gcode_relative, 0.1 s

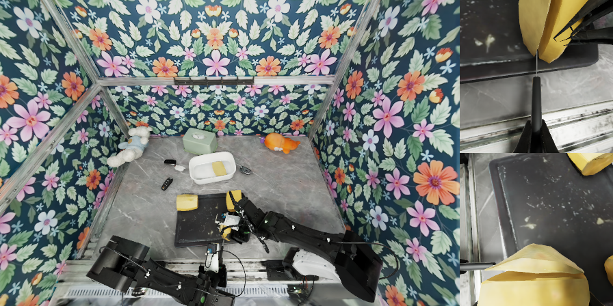R 137 -56 73, 11 61 -78, 98 -21 -3, 64. L 27 -19 32, 67 -26 -70, -16 -96 21, 9. Camera -112 -63 889, 63 0 -78, -1 -100 -1

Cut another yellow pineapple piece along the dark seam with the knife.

T1 G91 G1 X-0.4 Y0.2 Z-0.3 A0.0 B0.0 C0.0 S61.1
T2 G91 G1 X0.4 Y5.8 Z5.7 A-0.5 B0.3 C0.0 S0.5
